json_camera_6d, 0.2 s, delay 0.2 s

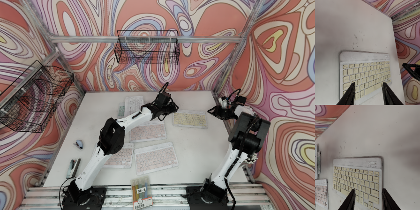R 373 53 886, -48 3 88, 80 43 42, 42. L 118 23 876, 63 -1 78, 73 -34 -59, 43. Camera 797, 0 -63 -78
{"right": {"position": [0.373, 0.053, 0.886], "rotation": [0.368, -0.902, 0.227, 0.799, 0.432, 0.419], "gripper": 0.042}, "left": {"position": [0.118, 0.023, 0.876], "rotation": [-0.268, -0.941, 0.206, 0.730, -0.338, -0.594], "gripper": 0.043}}

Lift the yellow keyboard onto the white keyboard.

{"right": {"position": [0.362, 0.084, 0.903], "rotation": [0.367, -0.877, 0.312, 0.765, 0.475, 0.435], "gripper": 0.042}, "left": {"position": [0.114, 0.060, 0.920], "rotation": [-0.254, -0.937, 0.241, 0.762, -0.347, -0.546], "gripper": 0.042}}
